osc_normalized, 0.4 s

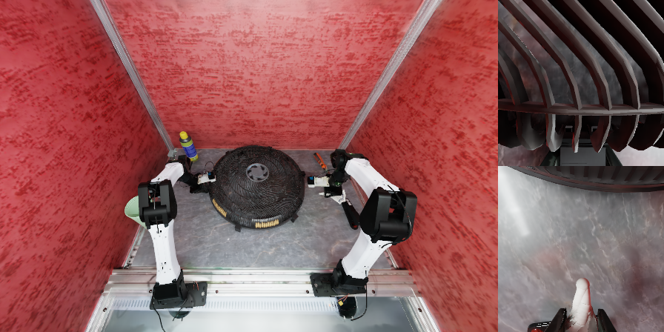R 352 -359 102, -1 0 -100, 95 -30 -1, 21. L 461 254 18, 5 -49 -87, -99 -12 1, 27. Camera -25 52 797, 63 -4 -77, -6 -100 1

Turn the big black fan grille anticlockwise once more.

[0.005, 0.005, 0.013, 0.006, -0.014, -0.002, 1.00, -0.018, 0.048, 0.080, 0.002, 0.060, 0.230, 0.77]
